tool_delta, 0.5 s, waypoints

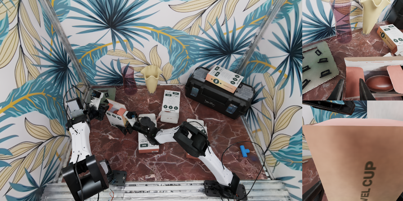R -180 779 455, -90 5 44, 44 0 90, 90. L -258 672 478, 39 50 77, 90 -3 -44, 24. Camera 883, 0 79 61, 100 0 0

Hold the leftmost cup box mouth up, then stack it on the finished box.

R505501500499502500501 L506498499501502502501
